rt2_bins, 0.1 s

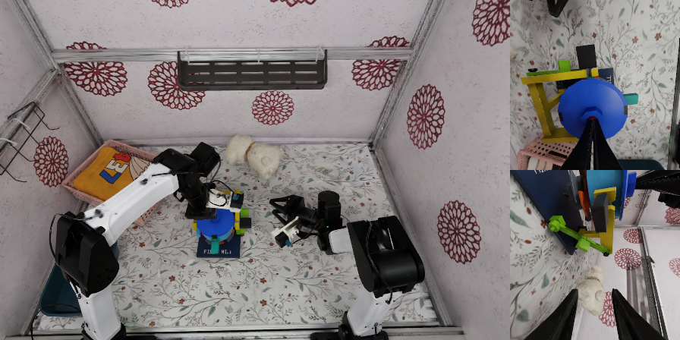R 368 -125 123, 50 83 -24, 13 20 97, 44. L 312 64 176, 5 -24 -97, -99 13 -8, 0. Camera -136 -55 900, 65 -1 -76, -2 -100 0

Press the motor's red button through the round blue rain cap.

0 128 128 128 128 128 128 124 128 128 128 128 128 128 255
